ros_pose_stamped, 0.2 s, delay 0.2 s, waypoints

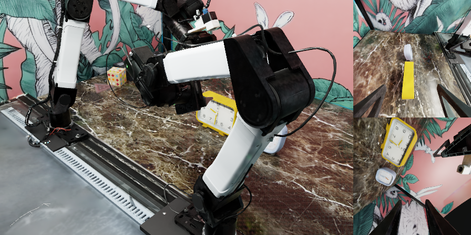R 194 -102 208, 95 -2 -30, 26 51 82, 44. L 345 16 208, -7 -85 -52, -99 1 12, 93. Camera -406 -567 579, 62 59 -51, 69 -73 0
right_pose: {position: {x: 0.1935, y: -0.1016, z: 0.2077}, orientation: {x: 0.405, y: 0.696, z: 0.289, w: 0.517}}
right_gripper: {position: 0.0436}
left_pose: {position: {x: 0.3451, y: 0.0162, z: 0.2078}, orientation: {x: 0.634, y: -0.596, z: 0.308, w: 0.384}}
left_gripper: {position: 0.0929}

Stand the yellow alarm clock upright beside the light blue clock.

finished: true
